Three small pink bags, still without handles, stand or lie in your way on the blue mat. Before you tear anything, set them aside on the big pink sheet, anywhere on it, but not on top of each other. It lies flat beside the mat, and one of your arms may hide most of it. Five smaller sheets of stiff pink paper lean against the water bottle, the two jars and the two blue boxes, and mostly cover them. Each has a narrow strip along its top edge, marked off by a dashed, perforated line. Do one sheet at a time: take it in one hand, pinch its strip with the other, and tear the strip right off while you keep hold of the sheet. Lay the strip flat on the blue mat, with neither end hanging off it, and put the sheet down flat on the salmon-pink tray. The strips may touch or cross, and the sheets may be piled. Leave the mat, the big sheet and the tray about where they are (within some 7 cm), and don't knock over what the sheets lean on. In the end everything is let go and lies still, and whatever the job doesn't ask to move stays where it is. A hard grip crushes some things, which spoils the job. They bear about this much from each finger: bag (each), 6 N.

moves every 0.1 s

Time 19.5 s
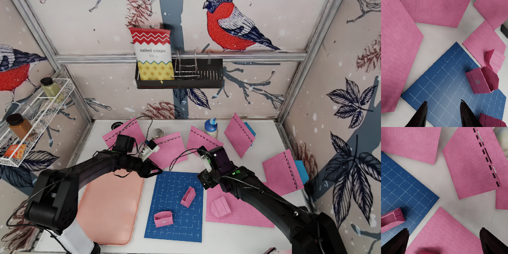C548 R519682357482578560582478553091 L464693365575565514552456427043

R477508469477487483500 L467485515502497483500
R478512468476487484500 L466489515501497483500
R478516468475487484500 L466493514500497483500
R478517469475487485500 L466491514501497483500
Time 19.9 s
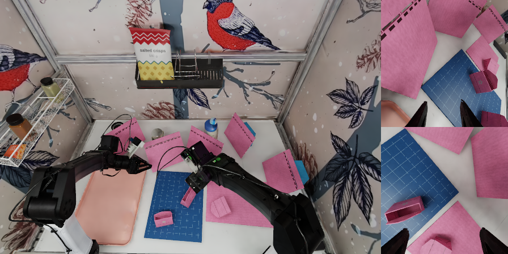C548 R507684351487592538569481569091 L450693371583552520551445434043

R479519471476487487500 L468488515502498484500
R484518472478488488500 L472485514504498485500
R488516475481490490500 L477483513504499487500
R495509480486493493500 L487483508504500490500
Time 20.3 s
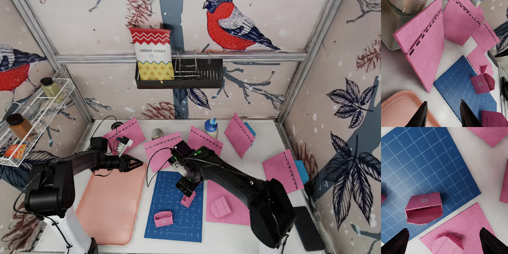C548 R499689346493598519560489579091 L441693375587543524547437438043

R497507483488494494500 L489484508504501492500
R497506485489494494500 L490485507504500493500
R494507487490494495500 L487487507504499493500
R495508487490494495500 L487488506503499494500
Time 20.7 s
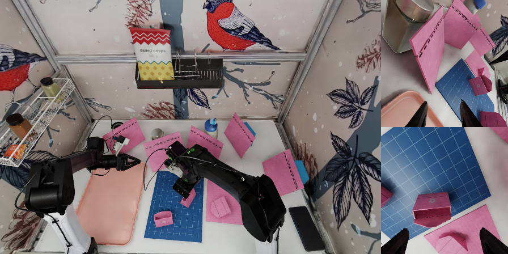C548 R496691344495599512556493582091 L438693377589538525545435439043

R497507487491495495500 L488488506503499494500
R497505488492496496500 L490488507503500495500
R497504488492496496500 L489488506503500495500
R497505488492495496500 L490488506503500495500
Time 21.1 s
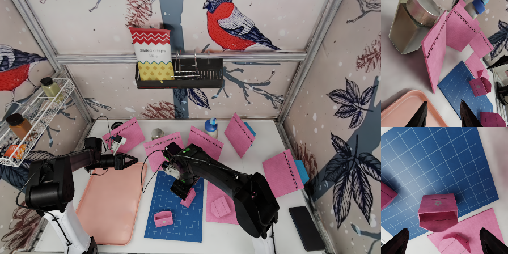C548 R494693343497600507554496584091 L436693378590536526544433440043

R499503490493496496500 L492488504503500495500
R502502490494497497500 L495488502503500496500
R503501491495498497500 L496488502503501497500
R503500492496498497500 L496488502503501497500
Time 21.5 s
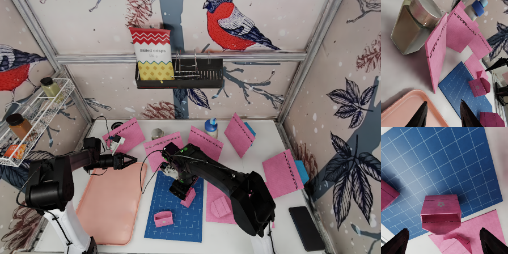C548 R493694342498600504553498585091 L435692378590534527543433440043

R503500493496498497500 L496489502503500497500
R503500493496498498500 L497491502503500498500
R503501493497498498500 L499494500
R503501495498499498500 L500495500
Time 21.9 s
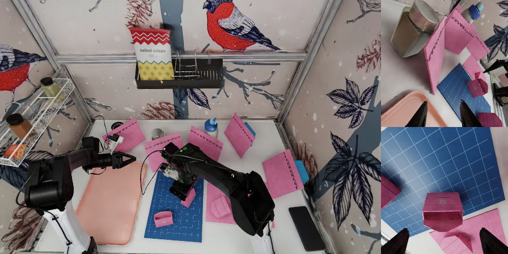C548 R494693341499600502552499585091 L434691379591532527542433439043

R502501497 L500496501
L500497501
L500497501
L500497501
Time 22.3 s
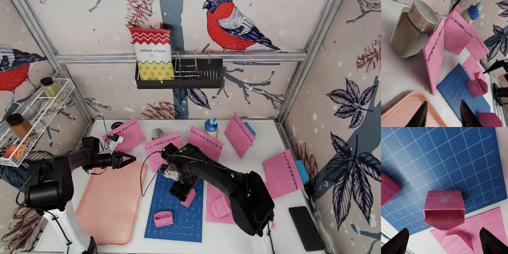C548 R494694340500600501552499586091 L434690379591531527541433439043

L500497501
L499497501
L499497501
L499497501
L500498500
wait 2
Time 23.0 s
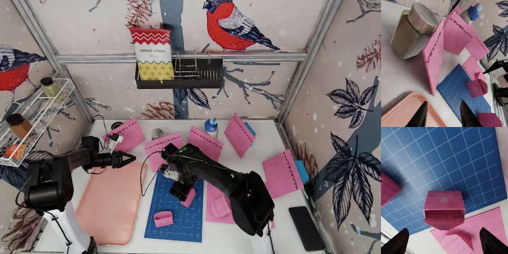C548 R494694340500600501552499586091 L434690379591531527541433438043

hold
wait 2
R501513501
R502526500500499500500
R503535499
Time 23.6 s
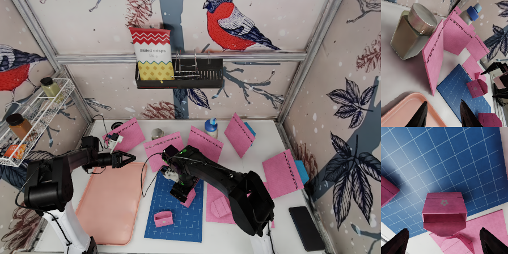C548 R495698340500600500551499586091 L434689379591531527541433438043

R502537501
R499530503
R498524504
R498517504
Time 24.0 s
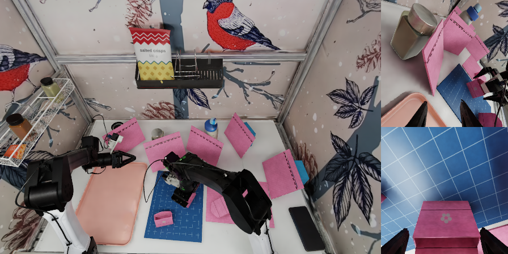C548 R495707339501600500551500586091 L434689379591531527542434438043

R499514503
R500512501
R501511500
R502508499
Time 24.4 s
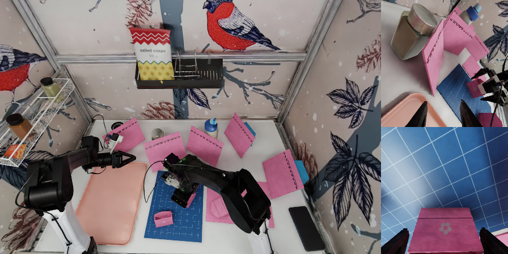C548 R494709340500600501551499586091 L434689379591531527542434438043

R503506499
R503505499
R503504499
R503504498499499500478
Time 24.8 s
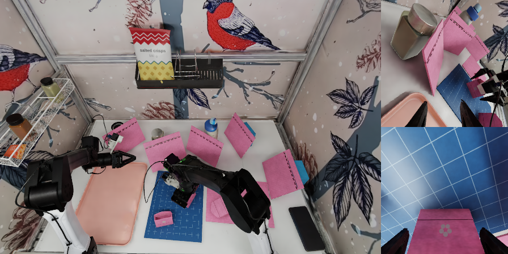C548 R494710340500600501550499586086 L434689379591531527542434438043

R503504498499500500478
R503503499499500500488
hold
hold
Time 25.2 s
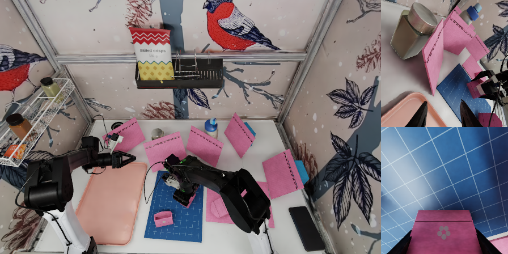C548 R494710340500600501550499587070 L434690379591531527541433438043

hold
R502496499
R502492499
R501482500
R501473500
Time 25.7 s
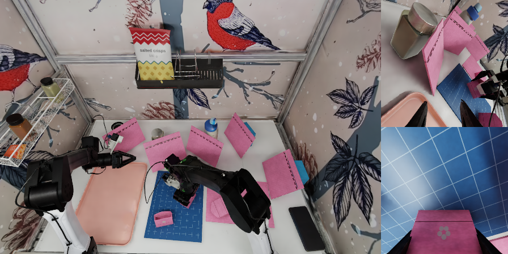C548 R495710340500600500550500587070 L434690379591531527542433438043

R501462500
R498454501
R499461500
R500470499
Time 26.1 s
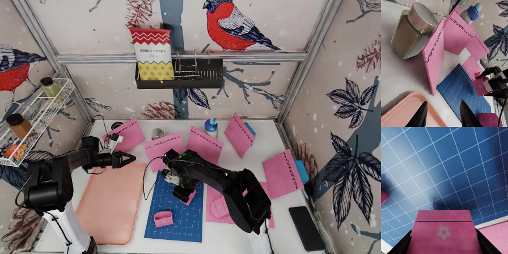C548 R495703340501600499550500586070 L434690379591531527542433438043

R501478498
R499481499
R498481501503500502500
R497481501503500503500
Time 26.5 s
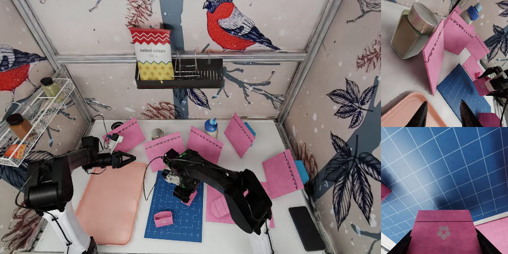C548 R496702339502600498550501586070 L434690379591531527542433438043

R496483502503500503500
R497488502503500502500
R498495501
hold
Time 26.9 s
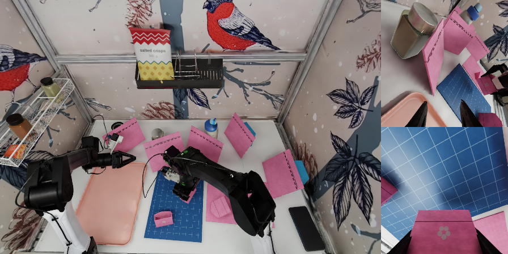C548 R495698340499600501550500586070 L434690379591531527542433438043

R500502500
hold
hold
R500502500
R500502500
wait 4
R512504506500508500500
R524507512500515500500
R535509516501522500500
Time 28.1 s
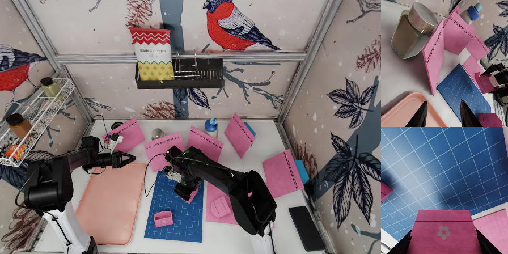C548 R499700341500600500557500582070 L434690379591531527542433438043

R541506520502526501500
R539501522503527502500
R537500522503526502500
R537501519503526502500
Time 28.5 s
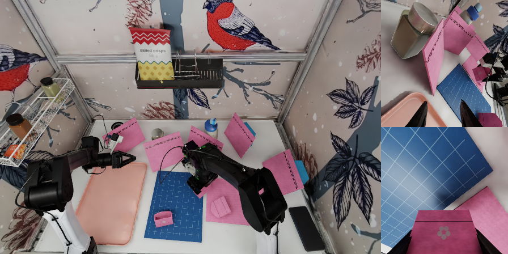C548 R512701347500600500577500564070 L434690379591531527542433438043

R539502516502526502500
R541500512501526502500
R541497511501527502500
R536504508501524502500
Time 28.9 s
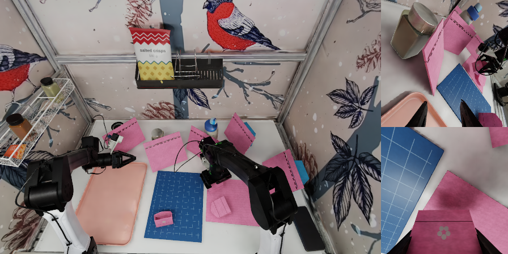C548 R526702351501600500591500541070 L434690379591531527542433438043

R530512504501520501500
R519519501501513501500
R510520502501508501500
R503516504502505502500
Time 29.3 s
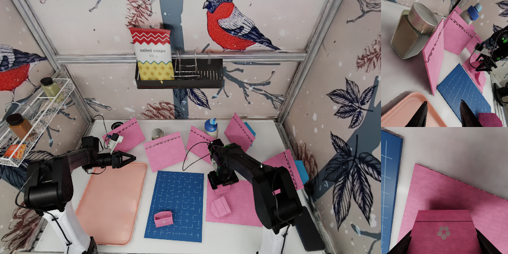C548 R532707351501600499596499528070 L434690379591531527542433438043

R501514505502503502500
R502513503
R502513501
R502511500499502500520
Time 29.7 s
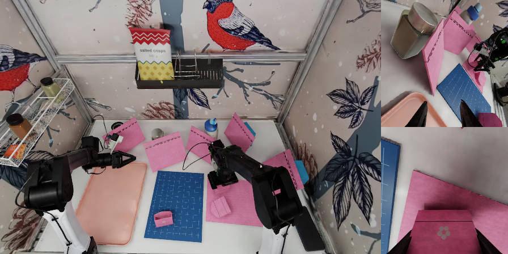C548 R532709352500600501596500527074 L434690379591531527542433438043

R502509500499502500521
R502509499499501500512
R502509499
R502509498
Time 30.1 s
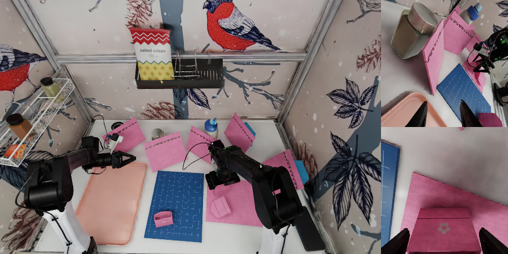C548 R532709352500600502596500527089 L434690379591532527542433438043

R502508498
R502491498
R502474499
R501459500
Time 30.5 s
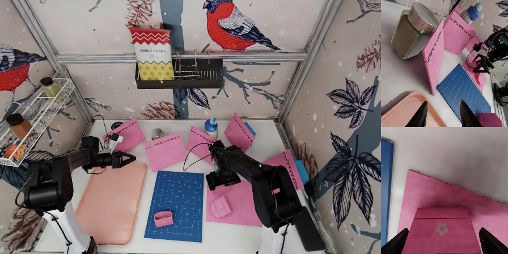C548 R533709352501600500597499526089 L434690379591532527542433438043

R500448501
R494446494
R488447487
R480455479499501500500
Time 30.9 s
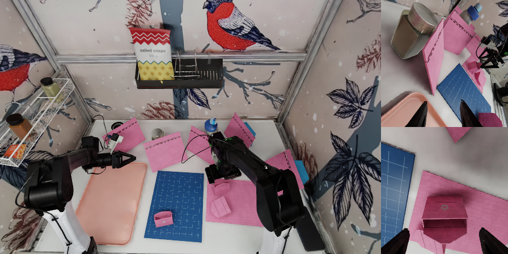C548 R530696352500600501597500526089 L434690379591532527542433438043

R473461474
R470467472
R469469472500503499500
R468471473501504500500
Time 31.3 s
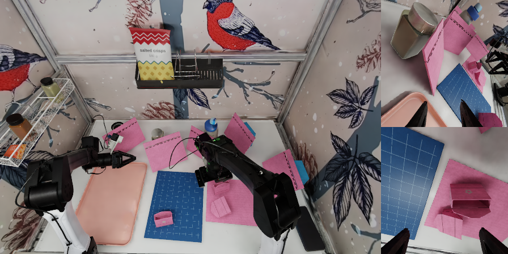C548 R519690345501600499596499527089 L434690379591532527542433438043

R467472474501504500500
R467477474501504501500
R467480475501504501500
R466487475501504501500
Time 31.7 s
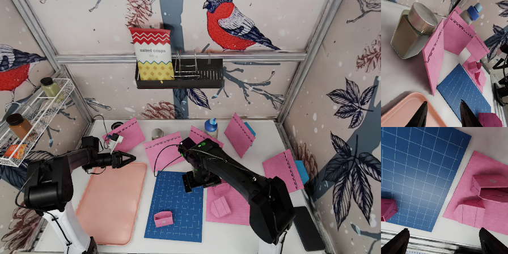C548 R507686338500600500597500526089 L434690379591532527542433438043

R465491476500504501500
R464497477500504501500
R464502478499504501500
R464504479499504501500
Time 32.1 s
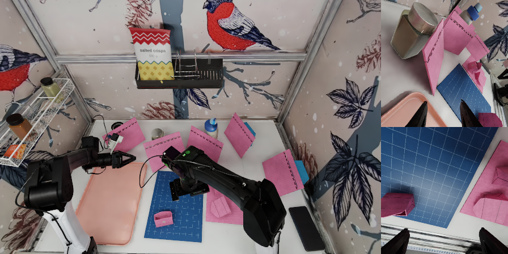C548 R496687330500600499597500525089 L434690379591532527542433438043

R462504481500504502500
R460504482501504502500
R459504482502504502500
R471501489502503502500
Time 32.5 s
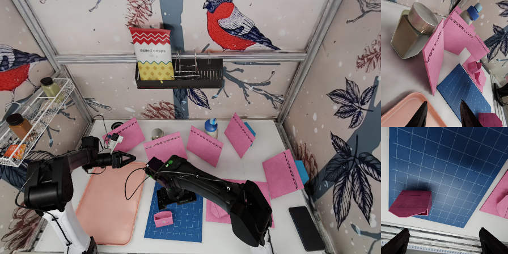C548 R484690324501600498597500524089 L434690379591532527542433438043

R474501490502503502500
R476500491502503502500
R474501492502503502500
R480500493
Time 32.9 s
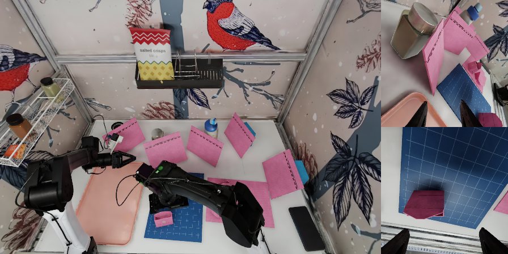C548 R478692321500600498598500521089 L434690379591532527542433438043

R483500494
R486498496
R485498496
R485498494
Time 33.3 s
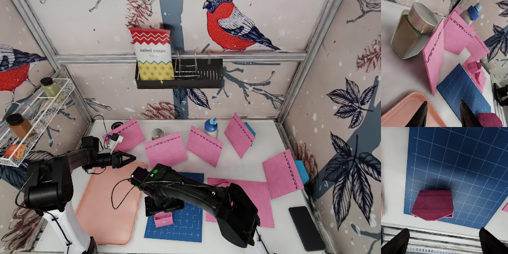C548 R474693319500600499598500520089 L434690379591532527542433438043

R486498495
R487498496
R488498496
R489498496
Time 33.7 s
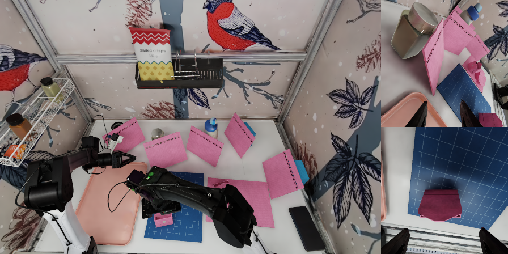C548 R471694318500600499598500520089 L434690379591532527542433438043

R491497497
R493496498
R495495499
R495495500
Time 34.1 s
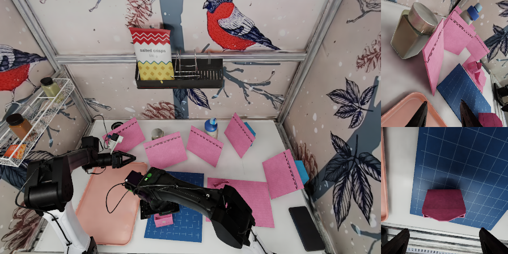C548 R470694317499600499598501520089 L434690379591532527542433438043

R496496500
R499498500
hold
R502500500
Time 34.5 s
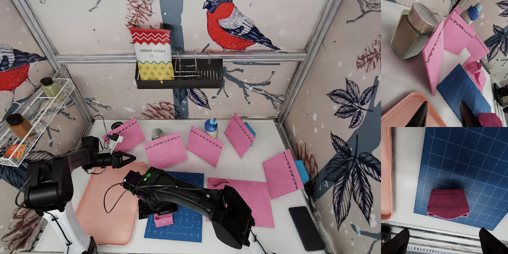C548 R469693317498600500598502520090 L434690379591532527542433438043

R502500500
R502500500
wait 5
R501513501
R503526502
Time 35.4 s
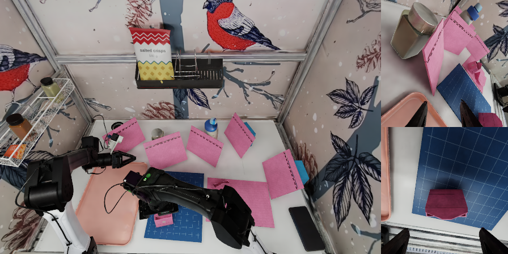C548 R469695317500600500598501520090 L434690379591532527542433438043

R504536502
R502537503
R496529505501499503500
R494524505501499503500
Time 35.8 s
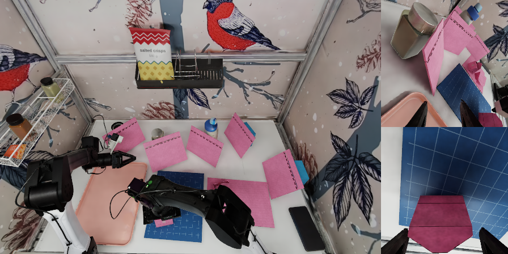C548 R471704316501600499598499520090 L434690379591532527542433438043

R495520505501499503500
R498517504
R499514503
R500512503
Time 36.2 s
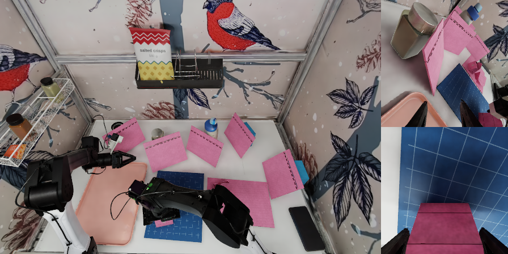C548 R470708317500600500598500520090 L434690379591532527542433438043

R500509503
R502508502
R502507502
R503507502
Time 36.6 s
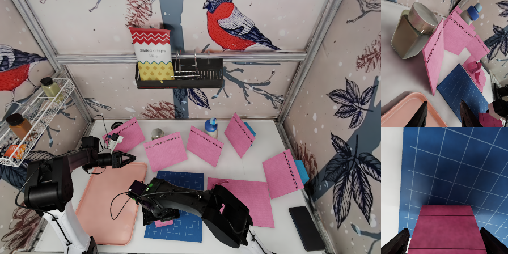C548 R469709317499600500598501520090 L434690379591532527542433438043

R503506502500499500478
R503506502499499500478
R503505501499499500488
R502503502
